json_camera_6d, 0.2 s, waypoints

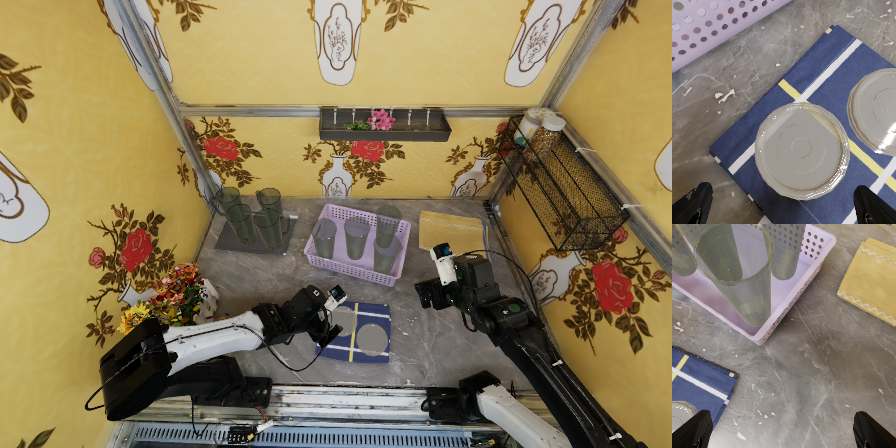R 258 155 757, -19 -5 98, 96 -23 17, 90. L -19 266 825, 51 19 84, 58 64 -50, 90. Camera 883, -1 -63 -78
{"right": {"position": [0.258, 0.155, 0.757], "rotation": [-0.215, -0.972, -0.095, 0.958, -0.228, 0.172], "gripper": 0.090}, "left": {"position": [-0.019, 0.266, 0.825], "rotation": [0.631, -0.744, -0.221, 0.582, 0.642, -0.499], "gripper": 0.090}}

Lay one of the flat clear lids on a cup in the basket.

{"right": {"position": [0.258, 0.154, 0.756], "rotation": [-0.213, -0.972, -0.102, 0.958, -0.228, 0.174], "gripper": 0.090}, "left": {"position": [-0.014, 0.275, 0.818], "rotation": [0.650, -0.728, -0.219, 0.543, 0.646, -0.536], "gripper": 0.090}}
